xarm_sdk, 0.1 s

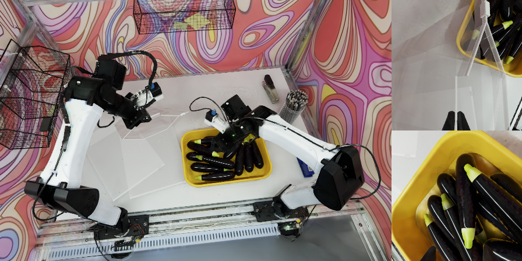R 236 -84 142, 9 49 -87, 66 -68 -32, 45. L 288 150 287, 19 -43 -88, -91 -42 1, 1. Camera -114 14 865, 50 -3 -86, -10 -99 -3
right.set_servo_cartesian([235.7, -84.2, 141.6, -160.0, -22.5, 36.0])
right.set_gripper_position(426)
left.set_servo_cartesian([288.0, 149.7, 286.6, 179.4, -28.2, -64.8])
left.set_gripper_position(11)

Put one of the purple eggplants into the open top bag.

right.set_servo_cartesian([236.0, -81.3, 122.4, -148.7, -19.0, 27.9])
right.set_gripper_position(433)
left.set_servo_cartesian([288.1, 149.6, 286.6, 179.4, -28.2, -64.9])
left.set_gripper_position(0)
